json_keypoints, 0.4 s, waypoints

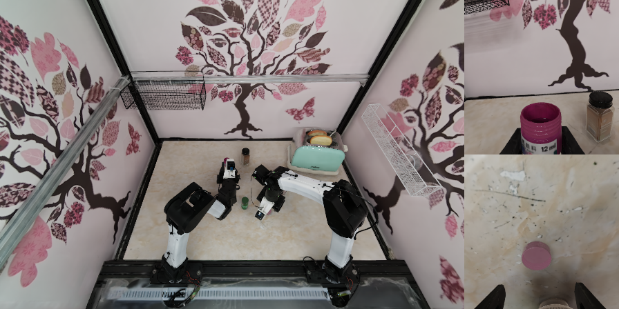R 267 -90 53, 1 -1 -100, 59 81 -1, 64. L 428 109 160, 100 9 4, 10 -98 -15, 33. Camera -124 72 885, 65 1 -76, 0 -100 -2
{"right": {"points": [266.0, -88.3, 173.3, 241.8, -123.5, 53.5, 291.5, -55.6, 53.1]}, "left": {"points": [308.4, 97.8, 155.8, 430.3, 82.9, 156.3, 425.3, 134.5, 164.4]}}

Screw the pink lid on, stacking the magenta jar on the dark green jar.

{"right": {"points": [262.6, -87.7, 166.3, 236.5, -124.1, 47.2, 285.7, -55.4, 45.5]}, "left": {"points": [308.4, 97.8, 155.8, 429.6, 90.0, 157.3, 426.0, 127.4, 163.2]}}
